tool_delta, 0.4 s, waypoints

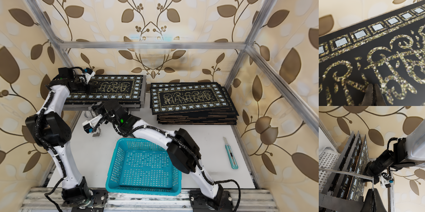R -327 510 409, -86 12 49, -11 -99 5, 1. L -413 576 634, 39 63 67, 87 0 -49, 0. Camera 798, 0 77 64, 100 1 0

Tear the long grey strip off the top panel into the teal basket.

R480628449448494499499 L488495505501497498500
